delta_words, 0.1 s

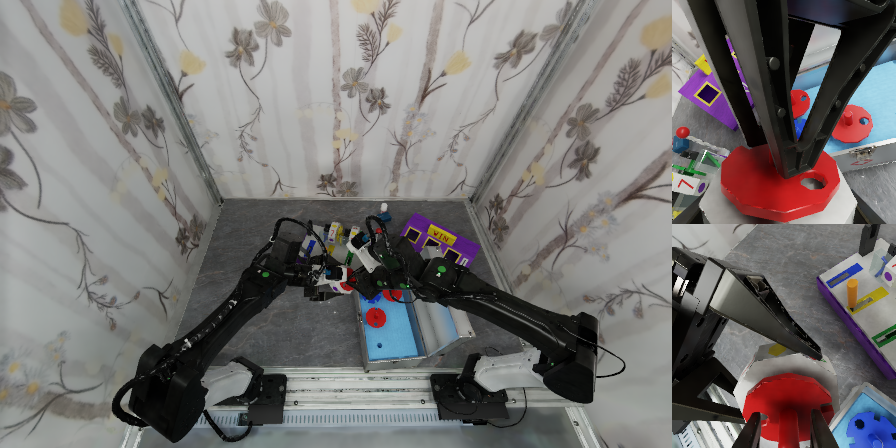R 50 643 345, -65 68 34, 66 29 69, 31. L 13 672 356, 86 48 16, -4 37 -93, 75. Camera 901, 1 77 63, 100 -1 0

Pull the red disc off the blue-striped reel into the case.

R right 1 down 8 tipright 1 open 1 L right 0 close 40
